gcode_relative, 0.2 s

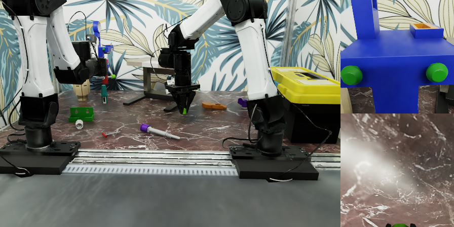R 250 -83 58, -6 -4 -100, 50 -86 0, 16. L 420 247 188, 100 -6 -1, -6 -100 0, 26. Camera -658 -73 354, 95 4 -32, 4 -100 0

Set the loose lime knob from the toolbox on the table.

T1 G91 G1 X2.6 Y29.3 Z-1.1 A0.4 B-0.9 C-4.6 S0.0
T2 G91 G1 X0.0 Y0.0 Z0.0 A0.0 B0.0 C0.0 S0.0
